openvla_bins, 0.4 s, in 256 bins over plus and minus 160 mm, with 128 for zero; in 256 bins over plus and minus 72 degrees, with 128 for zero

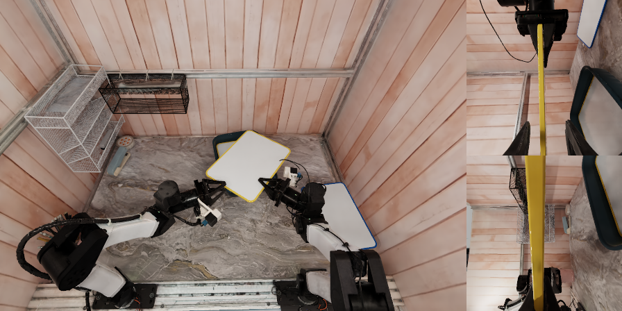R 102 92 786, -81 -44 38, -1 66 75, 6. L -38 112 772, 92 -29 26, -2 65 76, 38. Camera 881, 0 -64 -77

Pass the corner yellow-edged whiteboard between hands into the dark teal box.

128 128 128 128 128 128 0 138 125 132 127 128 128 48
